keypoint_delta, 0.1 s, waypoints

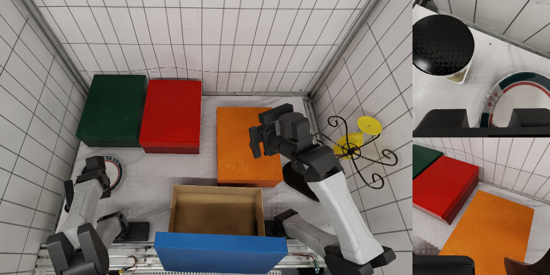R 191 673 334, -32 65 69, 91 0 41, 74. L -404 935 231, -52 86 -1, -32 -17 93, 14. Camera 959, 1 89 46, 100 -1 0

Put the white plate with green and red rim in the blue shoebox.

R499500500502501500503501499 L500480500506504483497498510
